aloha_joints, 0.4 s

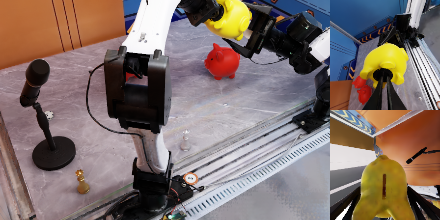R joints 45 66 12 83 -19 120, 177 -51 307, 35 81 48, -11 54 -83, 94. L joints -43 74 93 -61 29 52, 182 25 352, 17 -79 -59, -91 11 -40, 10. Camera -416 520 712, 64 -39 -66, -52 -86 0
[-0.758, 1.284, 1.624, -1.073, 0.507, 0.913, 0.10, 0.778, 1.148, 0.210, 1.454, -0.335, 2.090, 0.99]

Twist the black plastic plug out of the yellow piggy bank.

[-0.752, 1.293, 1.627, -1.062, 0.521, 0.912, 0.10, 0.778, 1.148, 0.210, 1.454, -0.335, 2.090, 0.56]
